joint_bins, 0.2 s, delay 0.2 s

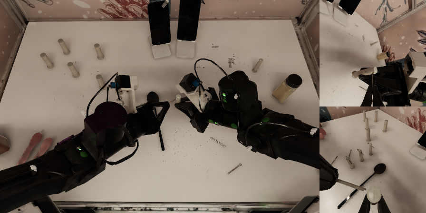R joints 36 84 39 13 -18 -12, 295 -22 138, 46 72 -52, 85 -53 1, 13. L joints -46 72 27 28 1 -58, 267 23 182, 65 -70 -30, -21 -55 81, 2. Camera 9 30 700, 44 1 -90, 1 -100 -1

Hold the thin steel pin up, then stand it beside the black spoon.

128 128 129 128 127 127 0 127 128 129 127 128 128 0
